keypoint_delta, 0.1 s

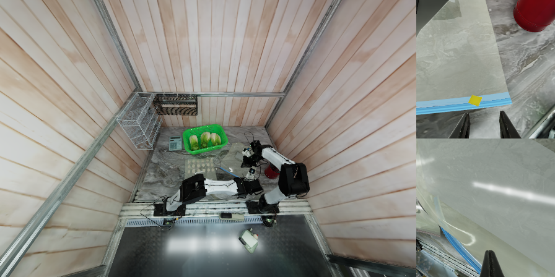R 260 811 395, -47 88 -3, 88 47 -2, 0. L 274 809 269, 44 77 47, 82 -13 -56, 32. Camera 886, 0 77 63, 100 0 0

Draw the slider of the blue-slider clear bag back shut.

R500500500500500500500500500 L501500500502500496495501501
